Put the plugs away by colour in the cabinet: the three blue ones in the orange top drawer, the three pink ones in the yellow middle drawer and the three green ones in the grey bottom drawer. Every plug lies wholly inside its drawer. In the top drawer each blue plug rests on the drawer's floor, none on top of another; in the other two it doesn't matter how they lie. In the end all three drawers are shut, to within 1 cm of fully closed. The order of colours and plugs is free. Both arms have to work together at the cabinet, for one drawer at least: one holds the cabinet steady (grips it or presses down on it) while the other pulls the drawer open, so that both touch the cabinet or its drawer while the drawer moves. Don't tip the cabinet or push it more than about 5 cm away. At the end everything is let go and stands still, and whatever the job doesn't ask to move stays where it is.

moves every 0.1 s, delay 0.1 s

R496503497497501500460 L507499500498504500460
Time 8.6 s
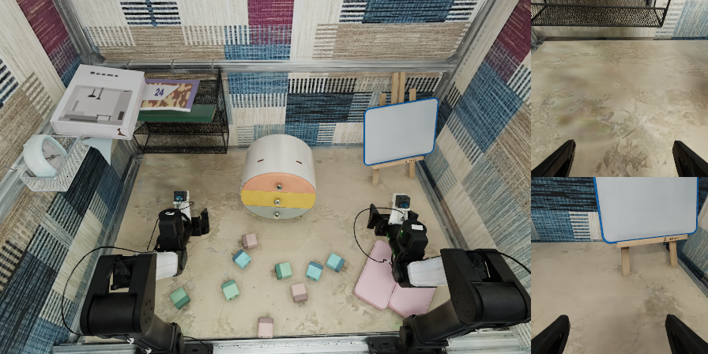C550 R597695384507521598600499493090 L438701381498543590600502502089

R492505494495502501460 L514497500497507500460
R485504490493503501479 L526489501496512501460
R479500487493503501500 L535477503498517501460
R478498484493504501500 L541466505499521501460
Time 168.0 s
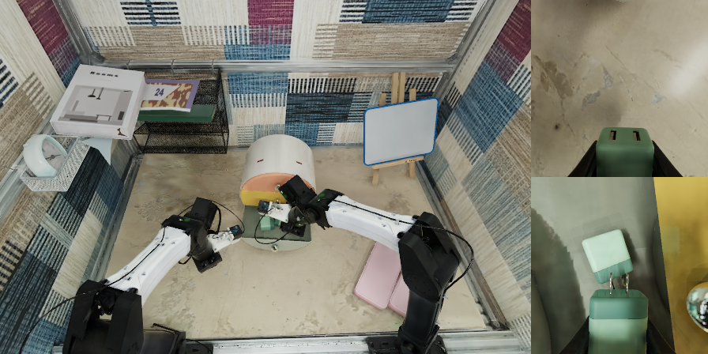C550 R516703372470588537527471592042 L460705343507598520549514414041

R503512506 L511500498499511497490
R503510506 L511500498499509497490
R503510506 L511499499498509497490
R503512505501501498490 L511499499498509497490
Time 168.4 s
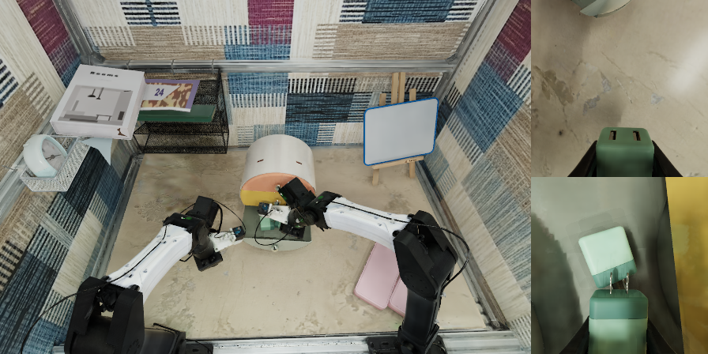C550 R516706372470588537527471592042 L461705343508598520542514410041

R503511504 L510500498498508497490
R503508504 L509501497499506497490
R503507503 L509501496499505497490
R503507503 L509501496499505497490
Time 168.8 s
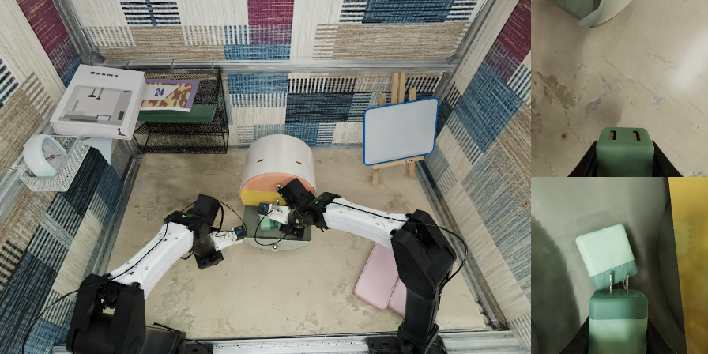C550 R516707373470588537527471592042 L461704344509598519540514409041

R503507502 L508501496499505497490
R503507502 L507501497499504497490
R503507502 L504501498499502498490
R503506500 L503501498
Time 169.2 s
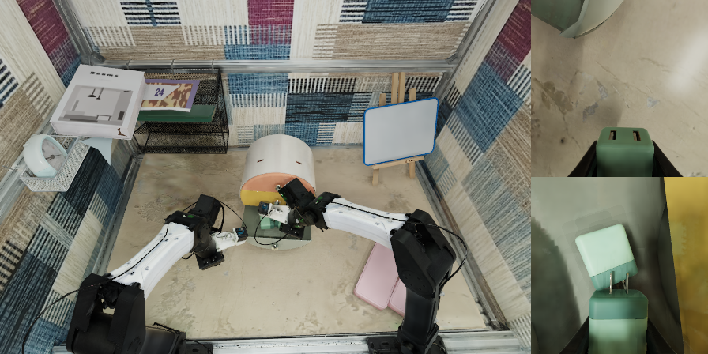C550 R516707374471588538528470591042 L463704343511598518537513408041

R503506498 L501501499
R503506497
R504506496
R504506496
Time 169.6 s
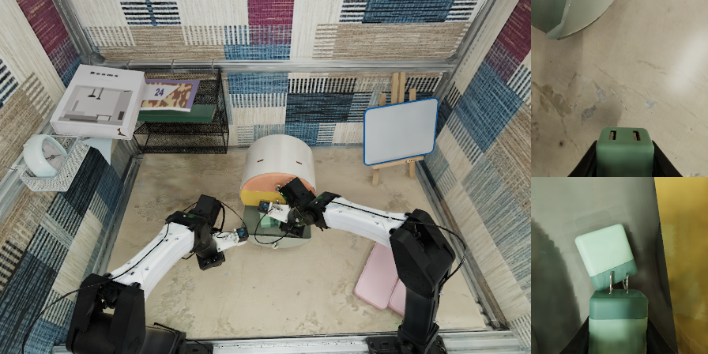C550 R516707375471587539529469591042 L464704343512598518536512408041

R504506496
R503506496
R503506496
R503505496
R503505495498499498514
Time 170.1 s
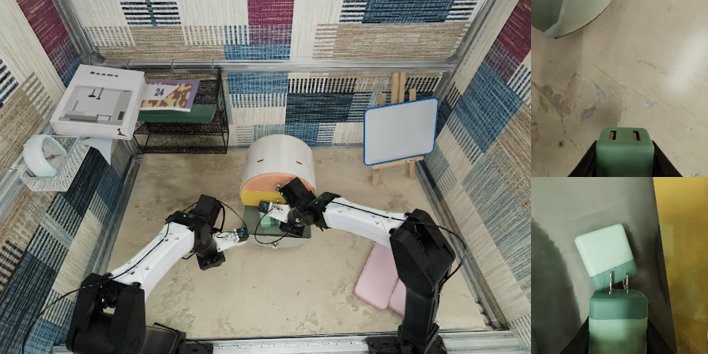C550 R516708375471587540529468590042 L464704343512598518536512408041

R503505496498499498514
R503504496499499499510
R498492501
R498492502
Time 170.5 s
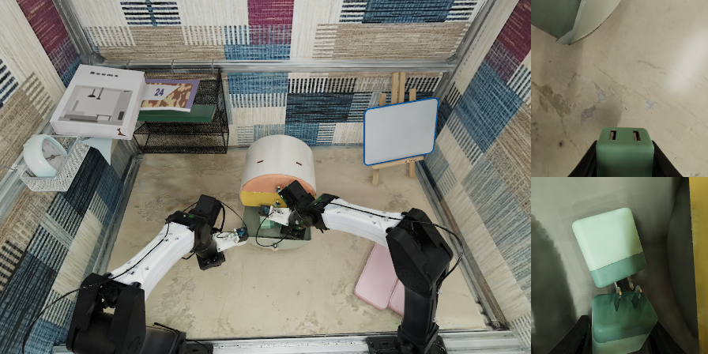C550 R517711374473589537527470592054 L464704343512598518536512408041

R498493501
R498492501
R498492502
R500486498501501501500
R502479495
R502468494
R501459492502501502500
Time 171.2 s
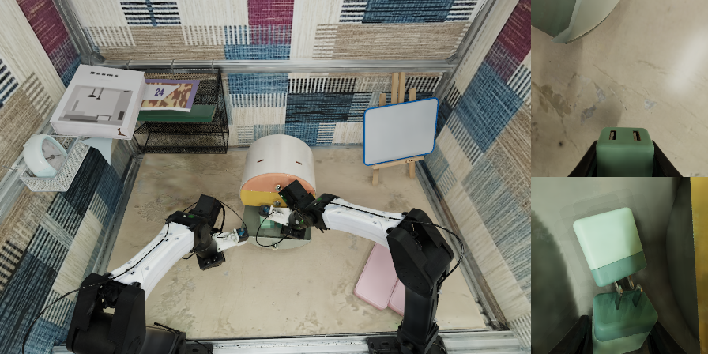C550 R518711373474589536527470592054 L464704343512598518536512408041

R498449493503501504500
R494438495506501506500
R490432500509503509500
R489432501511506510500
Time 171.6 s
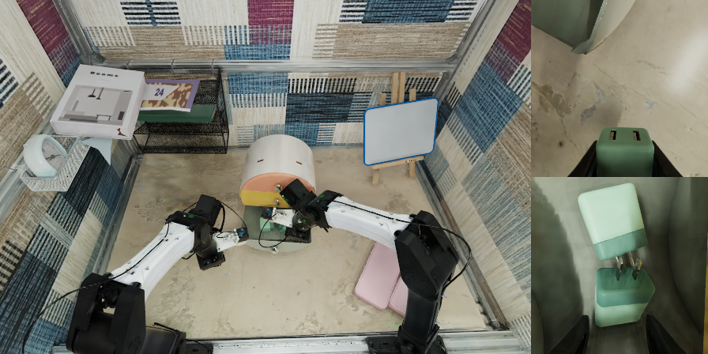C550 R521706369479592532525473593054 L464704343512598518536512408041

R490439502512511510500
R491445503513516510500
R491450500514521512500
R490451498516525514500
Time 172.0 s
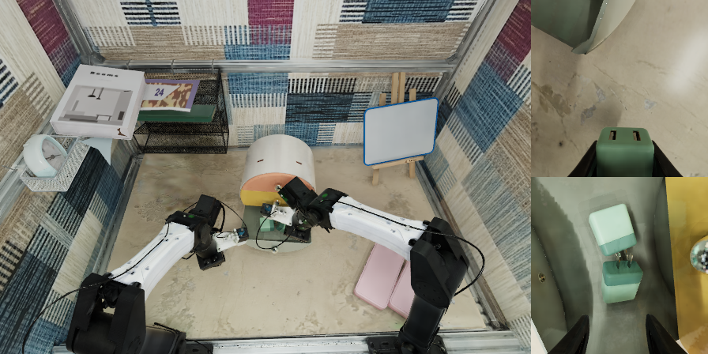C550 R521698366481591537531469590054 L464704343512598518536512408041

R490453496517527517460
R490457496518528519460
R490461496519529521465
R489462495521530523485
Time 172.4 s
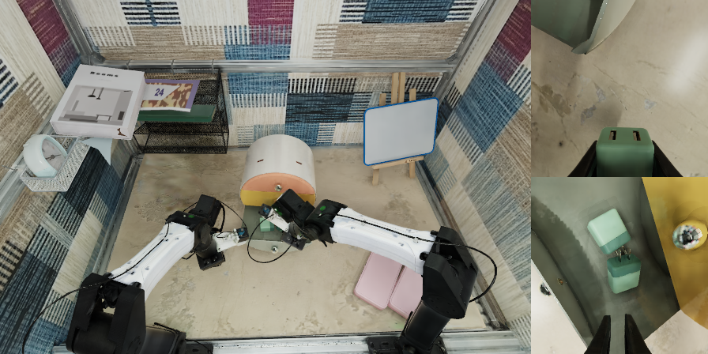C550 R520694360486586549548463579009 L464704343512598518536512408041

R489464492522530525500
R490465491523530527500
R492466492524530529500 L505494499500502498490
R493468492524530530500 L510488499500503495490
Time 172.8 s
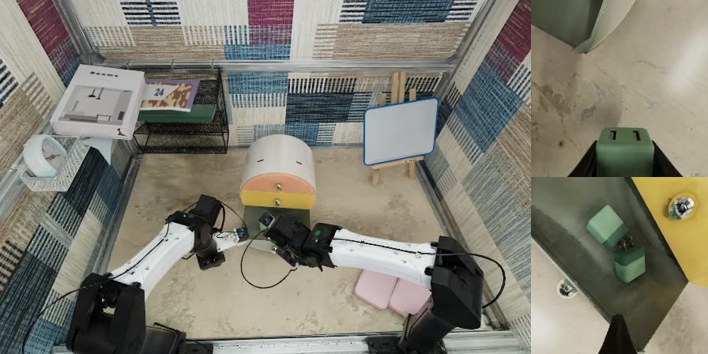C550 R519695353492578563567458561000 L463704343512598518536512408041

R495471493524529532500 L517475501499505492490
R496474493524528533500 L525461504500508489490
R496471499520522529500 L523464506501507490490
R496472501519520530500 L525467509500508489490
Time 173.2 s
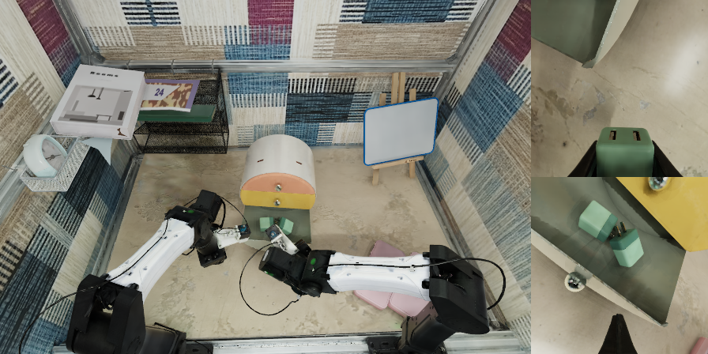C550 R521698346497565576583459537000 L468697345519596518533512406041

R496476500519519530500 L526471509498508489490
R497479499518517527500 L525473510498508490490
R498482498517516527500 L530475517499509487490
R498484500517516527500 L534479520499510485490
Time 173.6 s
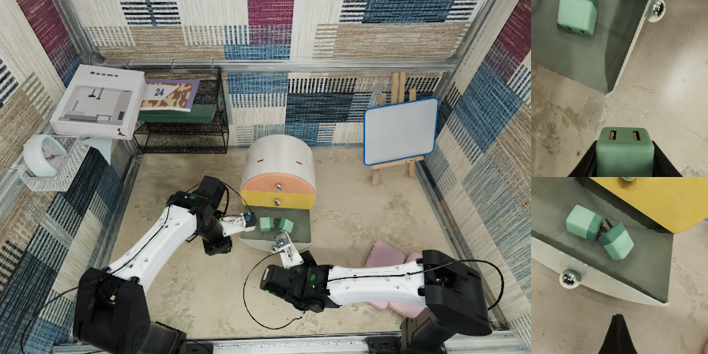C550 R522699344499556583591466524000 L473691348525595516529508405041

R500490500517515526500 L536482523498510485490
R500493499516514524500 L539485527499510483490
R501494500516514524500 L542486528500511482490
R500491501516513524500 L541488526501511482490
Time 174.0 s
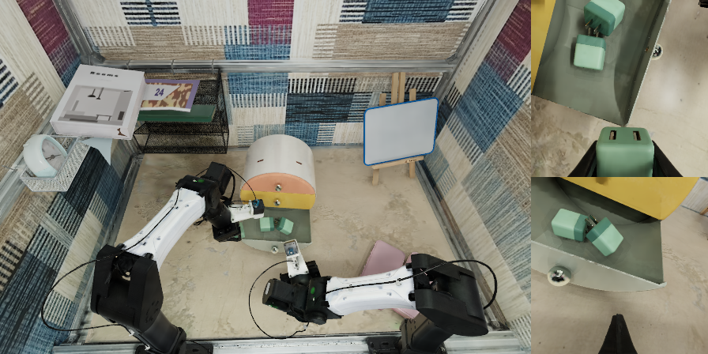C550 R526704342503547588597476510000 L482689358538592510521501402041

R501492501516512524500 L540488524502511482490
R502493500516512523500 L538488522503510483490
R501493500515510521500 L535489520504509484490
R499491500513508519500 L532493518505508486490
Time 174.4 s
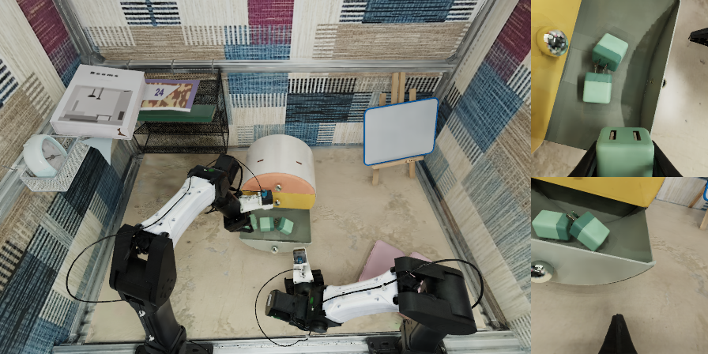C550 R529707341506540591599483501000 L490689363548588506515498401041

R496487501511506517500 L527501514505506488490
R493483502509505515500 L523508512505504490490
R491481503508504513500 L520512510504503492490
R491482503507503512500 L516516506503502494490
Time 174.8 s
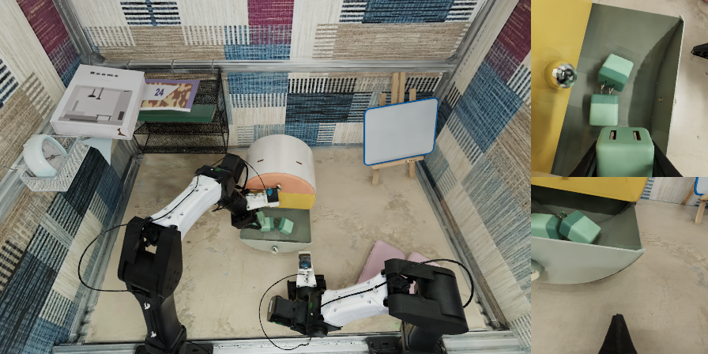C550 R531709340508536593599489496000 L495692367554584506511500401041

R491482503507502511500 L515515504502502495490
R490482502507502510500 L512509504502501495490
R491483502506502509500 L511506504501501495490
R492486502504501507500 L510505504501500495490
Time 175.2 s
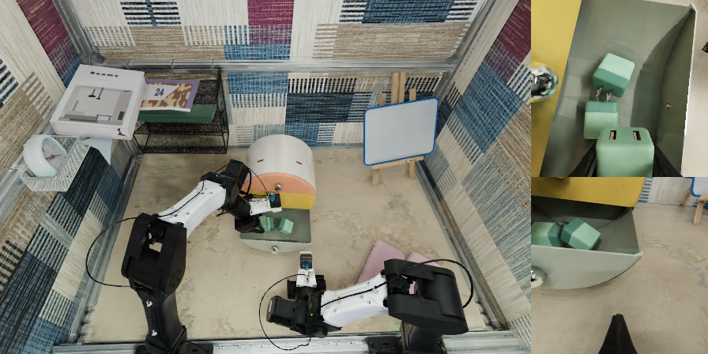C550 R530707340507533594600494494000 L497698367554584506509501400041

R494490502503501506500 L509506502500500496490
R497493501501500504500 L509507500499501496490
R498495501 L510506500499501496490
R499497500 L509507500499501496490
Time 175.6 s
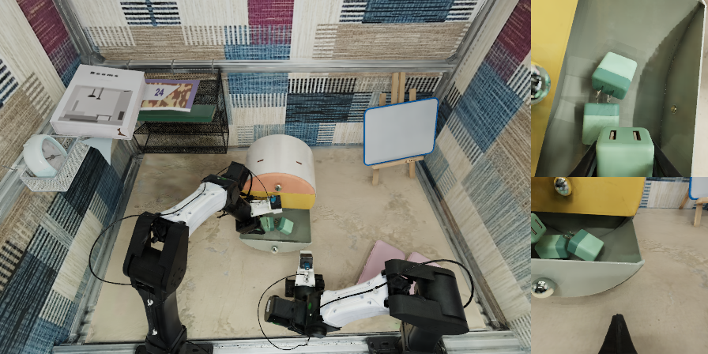C550 R528705341507531595600499493000 L498700367554584506509501400041

L509504500499500496490
L508501500499500496490
L508498501500500496490
L507498501500500496490
